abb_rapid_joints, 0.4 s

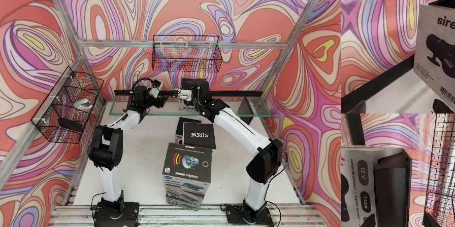R joints 37 107 107 -22 30 -74, 486 -46 344, 94 6 -33, 34 -4 94, 50. L joints -13 110 82 13 22 10, 548 119 248, 79 -56 -23, -59 -81 -6, 69. Camera -155 54 881, 66 2 -75, 3 -100 0
T_ROB_R: MoveAbsJ [37.0,107.4,107.2,-22.3,30.3,-74.0], vmax, fine, tool0;
T_ROB_R: g_MoveTo 49.9;
T_ROB_L: MoveAbsJ [-13.4,109.6,82.0,12.8,22.3,9.6], vmax, fine, tool0;
T_ROB_L: g_MoveTo 68.7;

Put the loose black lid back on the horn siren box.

T_ROB_R: MoveAbsJ [37.4,105.7,106.6,-24.3,31.0,-73.0], vmax, fine, tool0;
T_ROB_R: g_MoveTo 50.2;
T_ROB_L: g_MoveTo 68.9;
